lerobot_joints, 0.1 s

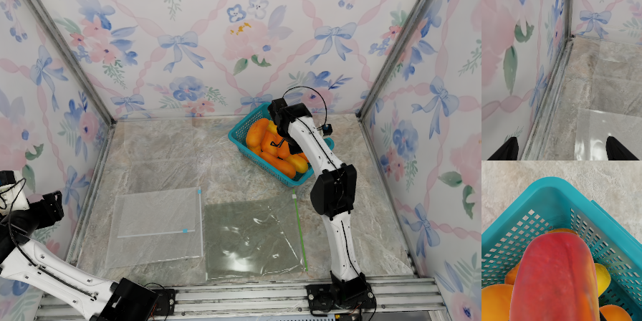R joints 18 135 135 -84 35 105, 483 -245 146, 26 -50 -82, -96 -9 -25, 41. L joints 65 61 75 -59 41 33, 209 494 318, 82 21 -53, 25 -97 1, 75. Camera -85 -2 918, 55 -1 -84, -3 -100 -1
{"right_j1.pos": 18.3, "right_j2.pos": 135.4, "right_j3.pos": 135.5, "right_j4.pos": -83.6, "right_j5.pos": 34.5, "right_j6.pos": 104.7, "right_grip.pos": 45, "left_j1.pos": 65.5, "left_j2.pos": 61.3, "left_j3.pos": 75.0, "left_j4.pos": -59.2, "left_j5.pos": 40.6, "left_j6.pos": 32.9, "left_grip.pos": 80}

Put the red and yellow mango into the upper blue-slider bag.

{"right_j1.pos": 18.5, "right_j2.pos": 133.2, "right_j3.pos": 137.9, "right_j4.pos": -85.8, "right_j5.pos": 36.2, "right_j6.pos": 102.7, "right_grip.pos": 40, "left_j1.pos": 65.5, "left_j2.pos": 61.3, "left_j3.pos": 75.0, "left_j4.pos": -59.2, "left_j5.pos": 40.6, "left_j6.pos": 32.9, "left_grip.pos": 80}
